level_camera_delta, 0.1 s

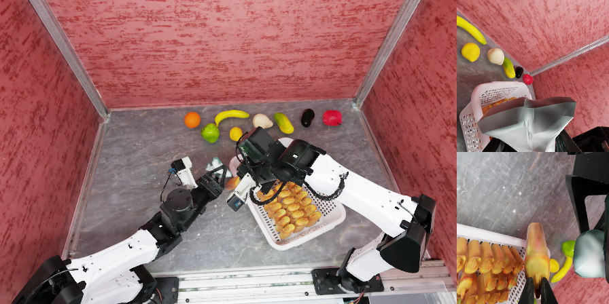R 34 670 359, -40 87 29, -72 -50 49, 5. L -37 666 382, 53 8 85, 45 -87 -19, 41. Camera 890, -1 83 56, 100 2 0

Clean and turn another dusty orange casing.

R494487500502500505495 L500500500500500500489
